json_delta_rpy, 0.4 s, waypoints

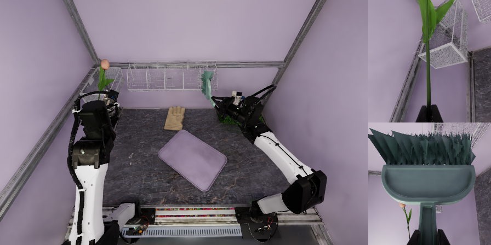R 421 -85 398, 70 71 -2, 4 -7 -100, 19. L 288 390 465, 82 51 -26, 21 -69 -70, 3. Camera -121 64 888, 64 -1 -77, -1 -100 0

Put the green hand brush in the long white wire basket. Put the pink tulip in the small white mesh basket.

{"right": {"position": {"x": 46.8, "y": -6.3, "z": 40.5}, "rotation": {"roll": 11.1, "pitch": -2.1, "yaw": -4.5}, "grip": 0.00}, "left": {"position": {"x": 48.9, "y": 40.1, "z": 24.8}, "rotation": {"roll": 11.5, "pitch": 1.5, "yaw": 3.6}, "grip": 0.00}}
